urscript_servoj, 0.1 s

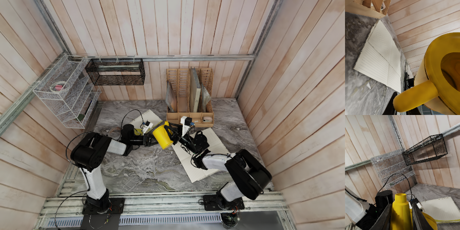R joints 36 84 27 71 -16 26, 305 -32 261, 60 76 24, 78 -50 -38, 30. L joints -20 111 41 54 69 -55, 306 24 112, 0 -100 -10, -34 -9 93, 15. Camera -133 -50 879, 64 -1 -77, -3 -100 -1
servoj([0.6218, 1.4709, 0.4798, 1.2410, -0.2815, 0.4559]) # right
rq_move(174) # right
servoj([-0.3478, 1.9304, 0.7167, 0.9448, 1.2060, -0.9603]) # left
rq_move(215) # left

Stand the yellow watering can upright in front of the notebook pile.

servoj([0.6218, 1.4709, 0.4798, 1.2404, -0.2815, 0.4546]) # right
rq_move(255) # right
servoj([-0.3579, 1.9577, 0.7145, 0.9677, 1.1787, -0.9735]) # left
rq_move(255) # left
